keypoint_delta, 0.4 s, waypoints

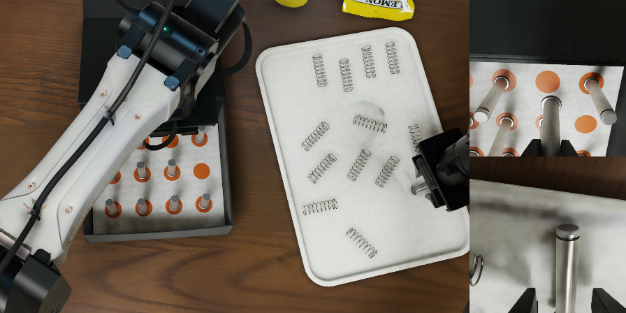R 377 849 179, 0 100 -2, 37 -2 -93, 29. L -1 753 235, 1 100 4, 100 -1 10, 10. Camera 872, 10 96 24, 99 -11 0

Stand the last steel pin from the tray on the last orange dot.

R500506499497500503501499495 L500536503486501492506500494
